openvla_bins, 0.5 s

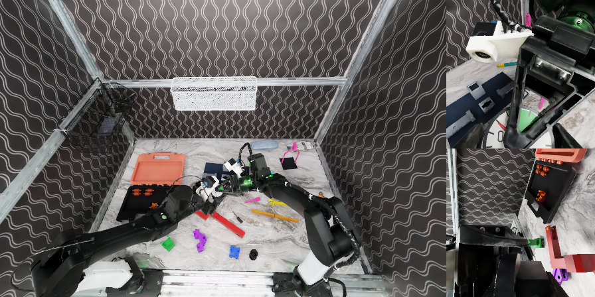R -12 166 756, -94 27 19, 28 40 87, 39. L -23 167 748, 71 -26 65, 64 61 -46, 69. Camera 870, -3 -66 -75

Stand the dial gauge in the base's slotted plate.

128 129 128 128 128 128 0 112 135 116 125 126 130 188
